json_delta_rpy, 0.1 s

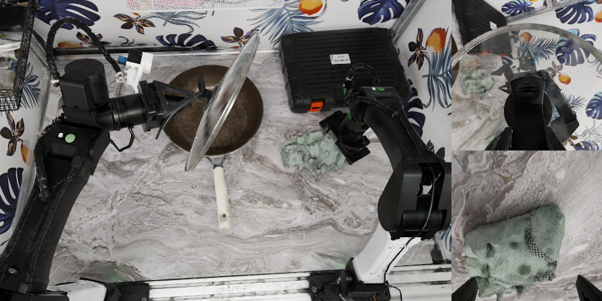R 365 -320 80, 0 2 -100, -89 -45 -1, 93. L 357 72 369, 33 -91 -25, -14 -30 94, 31. Camera 13 16 917, 39 -3 -92, -5 -100 1

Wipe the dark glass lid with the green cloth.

{"right": {"position": {"x": 0.5, "y": -0.2, "z": 0.7}, "rotation": {"roll": -0.1, "pitch": -0.2, "yaw": 0.0}}, "left": {"grip": 0.00}}
